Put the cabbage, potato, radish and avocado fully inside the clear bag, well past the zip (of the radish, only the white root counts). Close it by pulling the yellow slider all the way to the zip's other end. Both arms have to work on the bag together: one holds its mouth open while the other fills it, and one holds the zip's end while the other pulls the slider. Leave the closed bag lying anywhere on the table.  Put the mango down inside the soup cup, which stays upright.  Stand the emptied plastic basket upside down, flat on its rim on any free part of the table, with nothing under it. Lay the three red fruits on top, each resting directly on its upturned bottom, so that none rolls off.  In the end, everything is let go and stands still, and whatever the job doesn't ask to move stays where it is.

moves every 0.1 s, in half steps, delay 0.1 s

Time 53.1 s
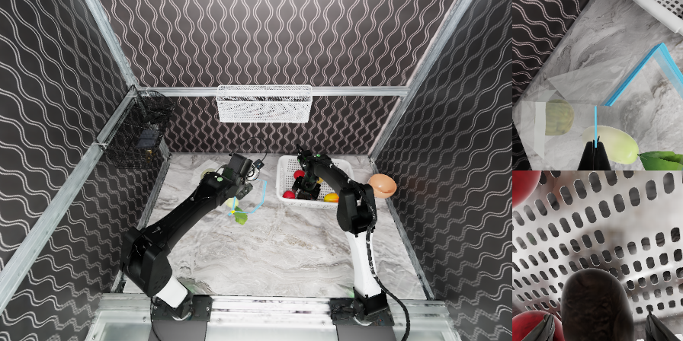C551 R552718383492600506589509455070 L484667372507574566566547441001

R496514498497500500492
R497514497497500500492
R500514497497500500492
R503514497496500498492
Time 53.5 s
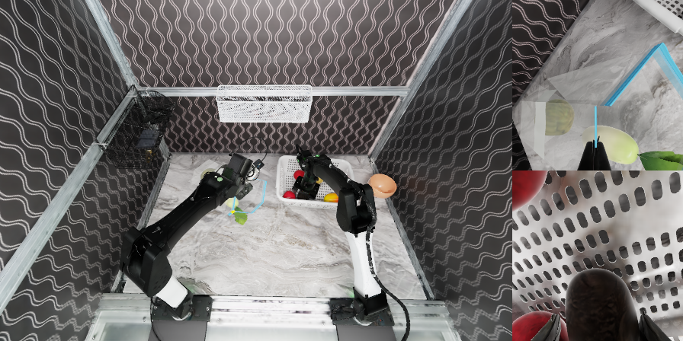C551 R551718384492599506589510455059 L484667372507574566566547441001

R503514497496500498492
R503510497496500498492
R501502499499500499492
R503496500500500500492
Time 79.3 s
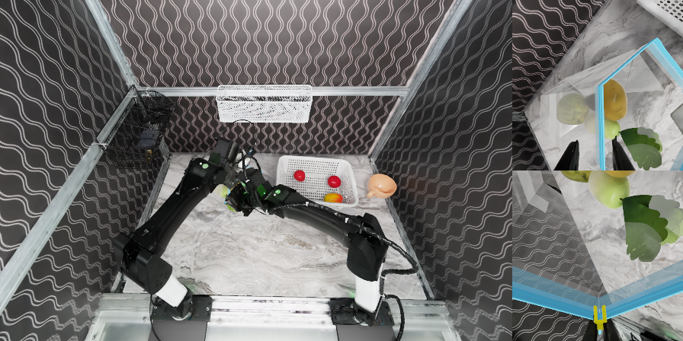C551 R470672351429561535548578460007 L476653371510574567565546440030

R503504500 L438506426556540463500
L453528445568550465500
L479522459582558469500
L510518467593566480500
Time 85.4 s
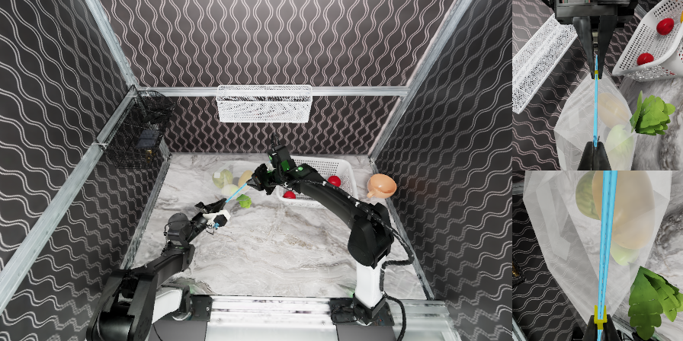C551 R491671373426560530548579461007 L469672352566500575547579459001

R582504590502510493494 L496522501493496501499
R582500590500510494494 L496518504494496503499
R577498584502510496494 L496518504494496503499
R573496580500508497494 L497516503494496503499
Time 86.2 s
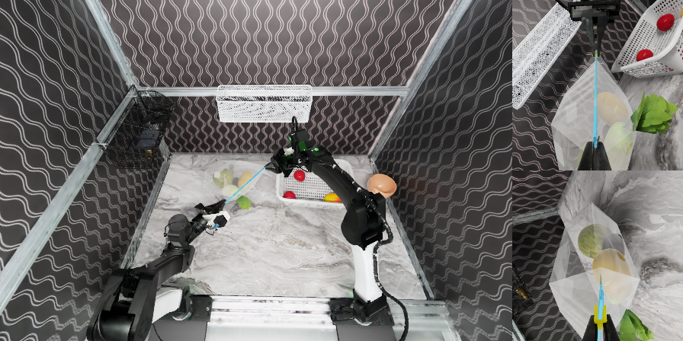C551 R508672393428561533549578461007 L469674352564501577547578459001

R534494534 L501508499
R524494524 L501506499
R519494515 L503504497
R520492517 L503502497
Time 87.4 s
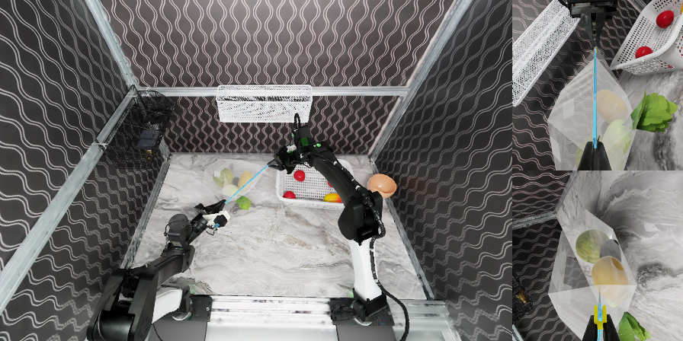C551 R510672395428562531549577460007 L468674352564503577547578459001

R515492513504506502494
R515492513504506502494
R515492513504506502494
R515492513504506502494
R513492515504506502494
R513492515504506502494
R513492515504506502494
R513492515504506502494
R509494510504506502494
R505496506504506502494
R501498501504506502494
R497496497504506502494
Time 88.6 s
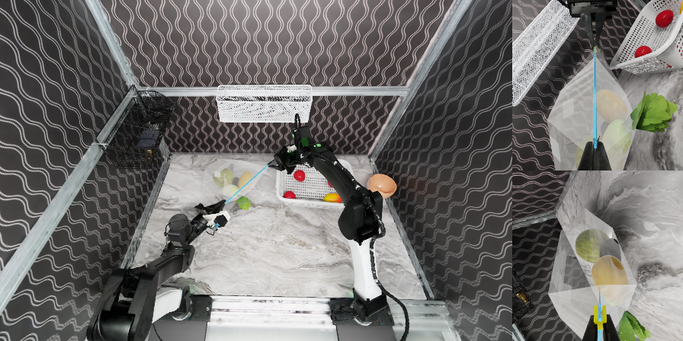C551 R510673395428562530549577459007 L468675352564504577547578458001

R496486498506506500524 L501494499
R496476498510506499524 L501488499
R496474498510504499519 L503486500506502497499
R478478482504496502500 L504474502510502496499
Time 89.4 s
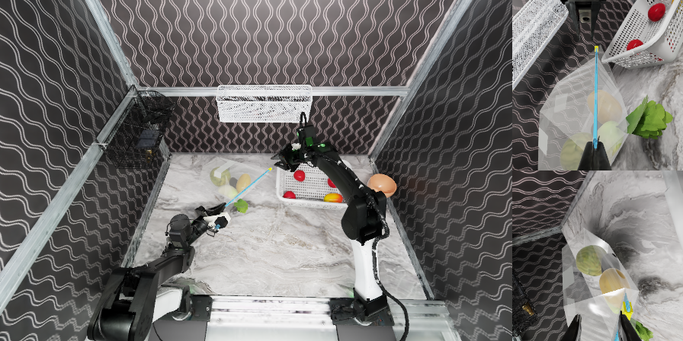C551 R513671398431561538548578460029 L468678352563507577545577455001

R560470462503492489540 L499490511510496502499
R588484472511490476540 L493514520511492509499
R598532495522484456536 L487536528509486516499
R596578510527480438516 L483548532509482519499
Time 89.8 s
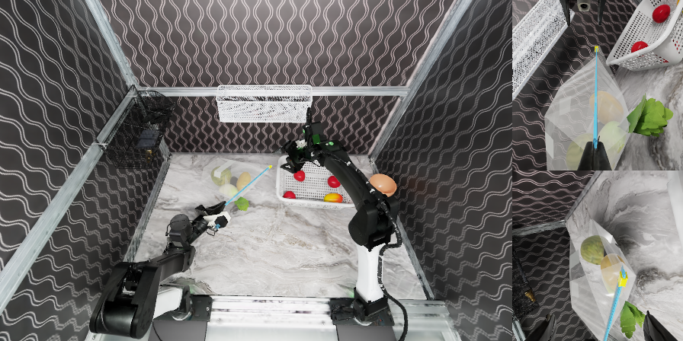C551 R523663395433562542553579468076 L468680354563506578545579457002

R585610520526472425508 L479548530512480522499
R585620525527468419500 L480550529513480523499
R585622531524462416500 L480548526513480523499
R588636534520462412500 L479546524513480523499
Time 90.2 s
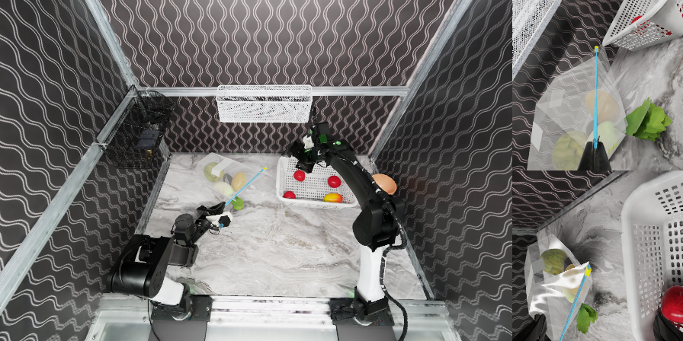C551 R533670398448571548576564487084 L466688358556510582541582461002

R592644533513460410500 L479544524512480525499
R593640531510458410500 L478544526513478526499
R588630531506458414500 L485524519510484520499
R584622530504460418500 L488510514509488513499
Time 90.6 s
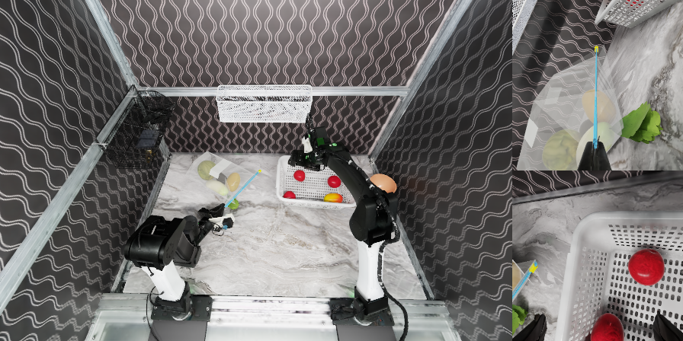C551 R546684404473581551596525511084 L464698362549514586534588466002

R560598518499470442500 L490494509507490507539
R539574510495480462500 L494494505507494505539
R525556504492490480500 L497496503504496504526
R517552501491494487500 L500498503504498504500
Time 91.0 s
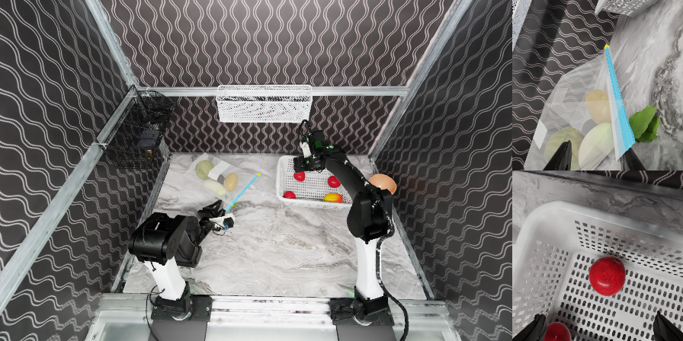C551 R552690406485584552597504523084 L463698363546513588533589469039

R514552501489496491500
R513552499490498492500
R509548498490500495500
R506530497493500498500
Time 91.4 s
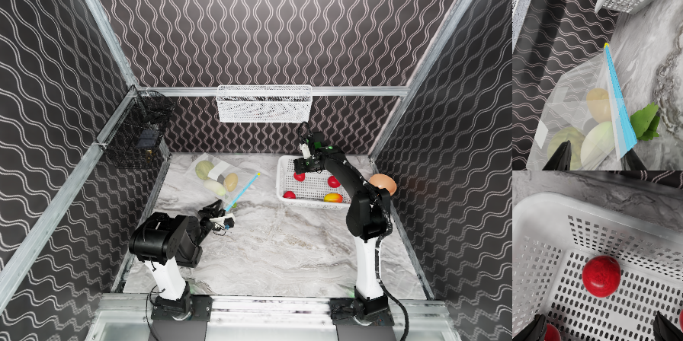C551 R553694407486586550597501525084 L463698363545514588532590470040

R502514496 L500496500
R500504497 L490484477
L477472454504500499500
L463450439490488495500
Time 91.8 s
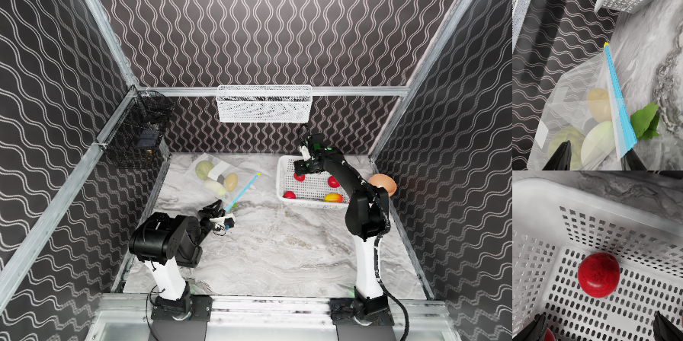C551 R554697407487587548597501525084 L462697362544513589532590471040

L455436436476478492500
L457440455452464489500
L453494469419450485500
L451538488386440482500
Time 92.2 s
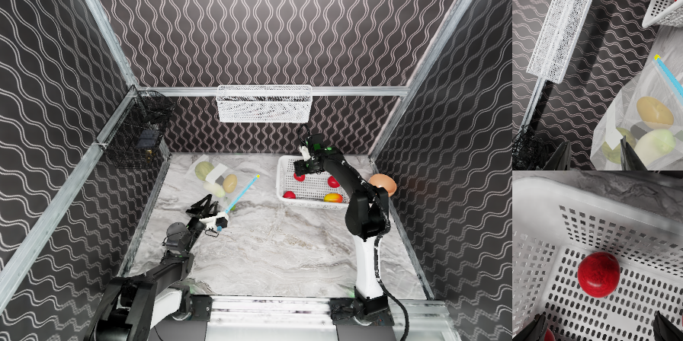C551 R554697407487587548597501525084 L458672354538497592538592487040

L447532483375430481500
L439500469381424482500
L433478459386420482500
L437504449403432488500
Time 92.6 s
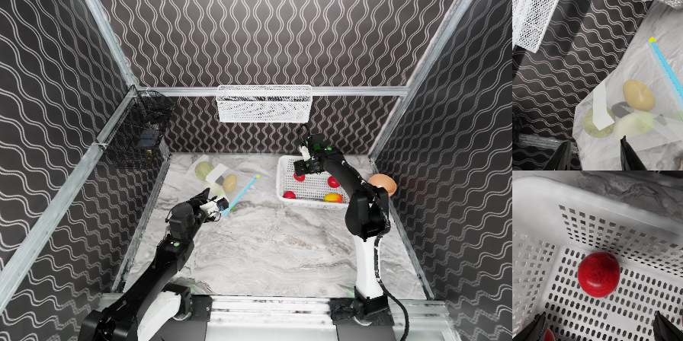C551 R554697407487587548597501525084 L456666360520528594552578465040

L443536443418448493500
L452568441435464500500
L462590446450478505500
L474576456462486505500
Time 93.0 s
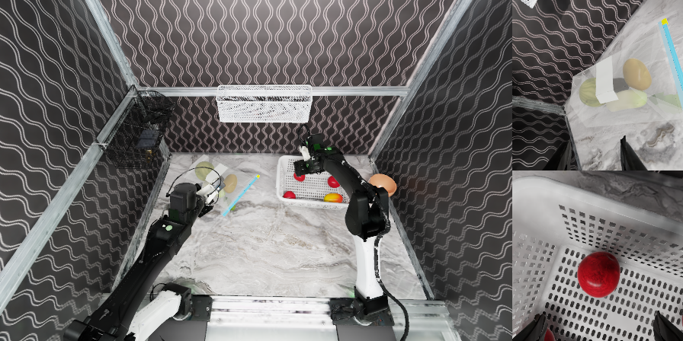C551 R554697407487587548597501524084 L451663357504550587562567458040

L483552467473492503500
L489542473480494502500
L491534476483496502500
L491528478486496502500
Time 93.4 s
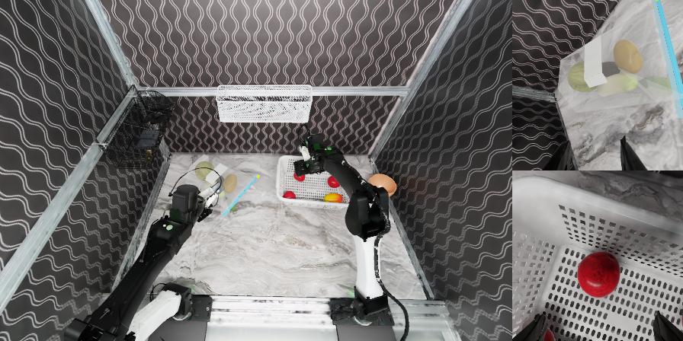C551 R554697407487587548597501524084 L450666355502555584562565456040

L494524481487498501500
L495516486493500501500
L498508491
L499504496
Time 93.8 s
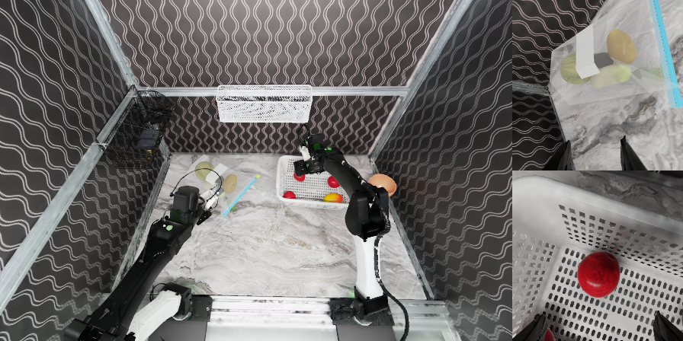C551 R554697407487587548597501524084 L449669353500559581563563454040

hold
hold
hold
hold
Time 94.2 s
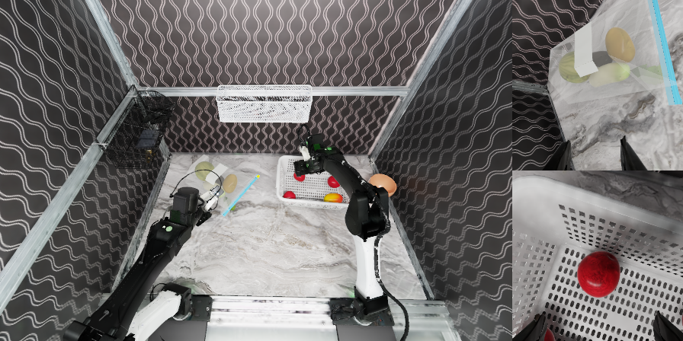C551 R554697406487587548597501524084 L449670353500559580563563454040

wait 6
R497524506
R495548510
R493570520
R489582532
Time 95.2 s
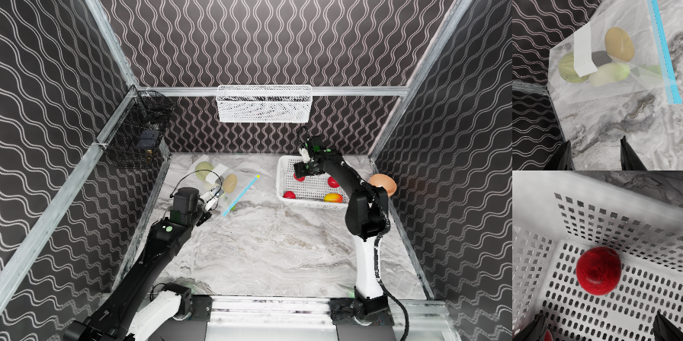C551 R554702405488588546597501525084 L449670353500559580562563453040

R488582543
R487580545
R486570547506500500500
R486560550508500500500
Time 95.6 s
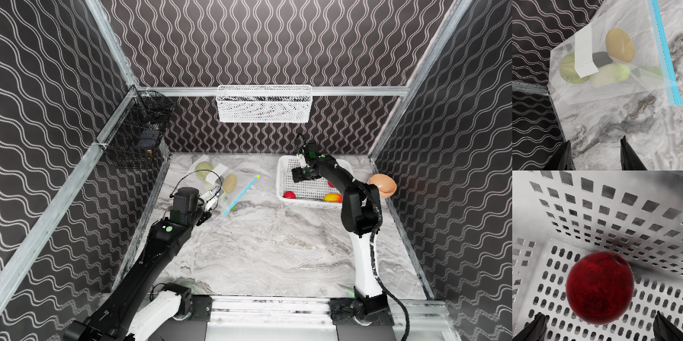C551 R554715408488589544597501525084 L449670353501559581562563453040

R487530545510500502500
R488506538511500503500
R490490531511500503500
R490486528513500502500
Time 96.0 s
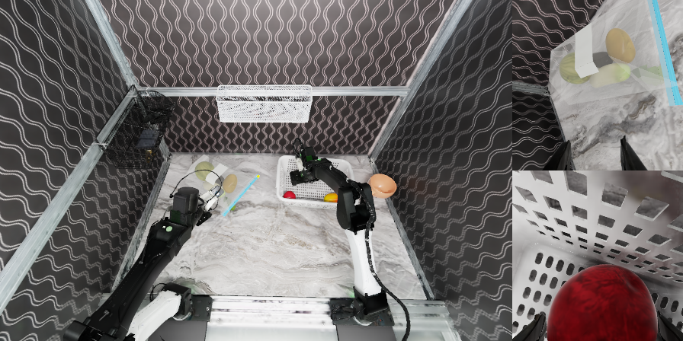C551 R553720411488589544597501525084 L449670353501559581562563454040

R492490524510500502495
R492494521508500500495
R492496518507500502492
R495498513504500502492
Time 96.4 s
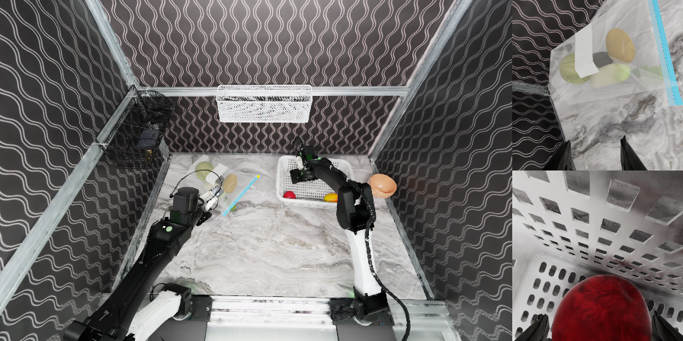C551 R552719413488588547597501525078 L449670353501559581562563454040

R498504507501500501492
R499506501500500500492
R499504499500500500492
R500502500500500500492
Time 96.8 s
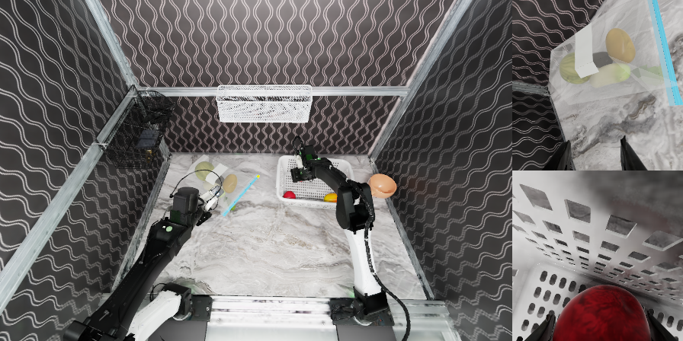C551 R552719414487587548597501525067 L449670353501559581562563454040

R501500499499500499492
R500502497497500500492
R500502497497500500492
R502502496497500500492
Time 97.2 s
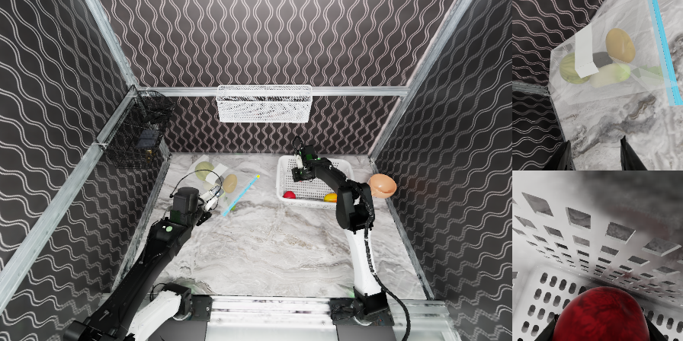C551 R552719415487586549597501524057 L449670353501559581562563454040

R500502494497500500492
R500502494497500500492
R502502496497500500495
R502502496499500499506
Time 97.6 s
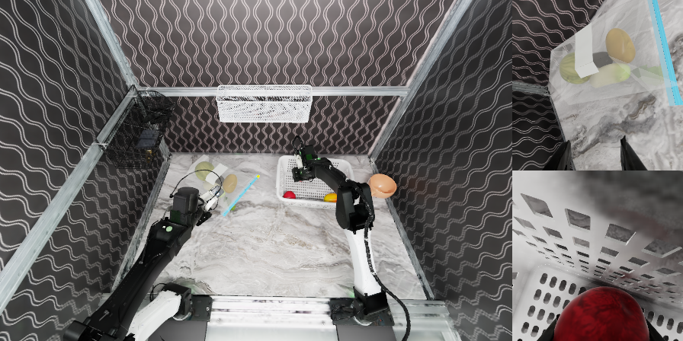C551 R552719415487587548597501524055 L449670353501559581562563454040

R502502496
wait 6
R501470489
R499436482
R506392468
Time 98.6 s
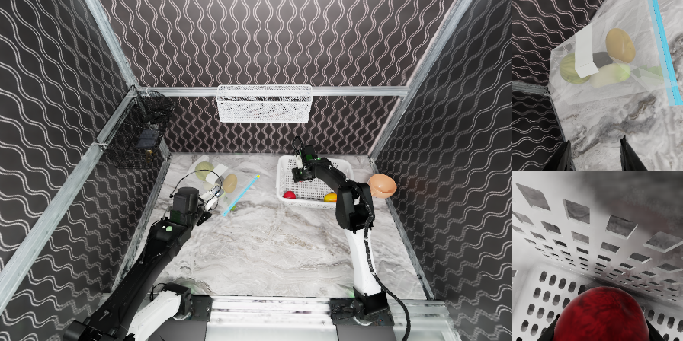C551 R552719414488587547597501524055 L449670353501559581562563454040

R512348457
R536320448504502502500
R562310441507504502500
R593330427504506502500
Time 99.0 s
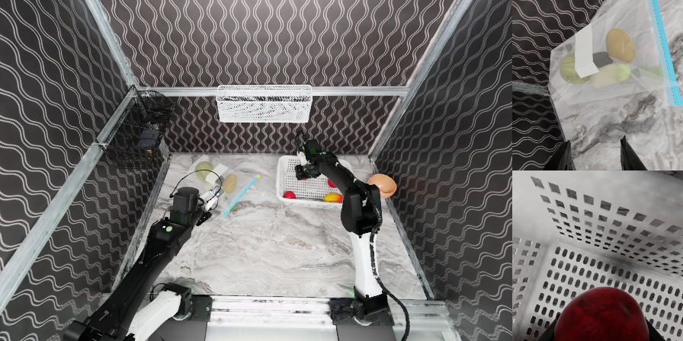C551 R555701406488588546597501524055 L449670353501559581562563454040

R622360414501506501500
R635406399497506500500
R635434393
R630456393497498500500
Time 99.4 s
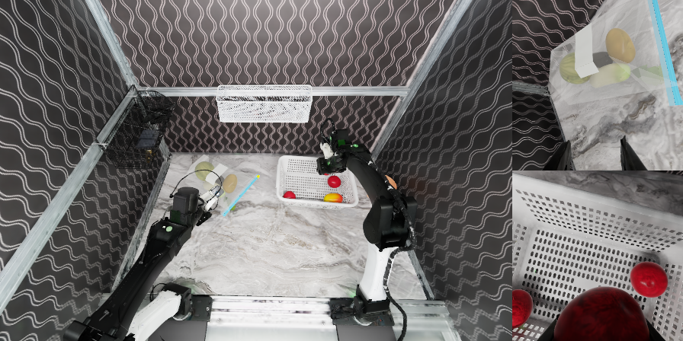C551 R578683393493588546599500515055 L449670353501559581562563454040

R627464398501496501500
R625472400506494500500
R624474401507494502500
R622482408510492502500
